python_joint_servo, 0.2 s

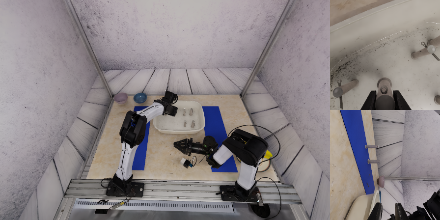R joints 42 107 22 83 -39 -90, 213 29 128, 17 98 -4, 2 3 100, 14. L joints -27 125 100 -29 -1 -3, 501 53 86, 53 -25 -81, -41 -91 1, 19. Camera -157 50 862, 65 6 -76, 4 -100 -4
right.servo_j([0.738, 1.871, 0.381, 1.447, -0.679, -1.565])
right.gripper.move(0.014)
left.servo_j([-0.473, 2.190, 1.739, -0.505, -0.013, -0.053])
left.gripper.move(0.019)

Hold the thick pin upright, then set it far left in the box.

left.servo_j([-0.477, 2.272, 1.915, -0.602, -0.079, -0.126])
left.gripper.move(0.006)
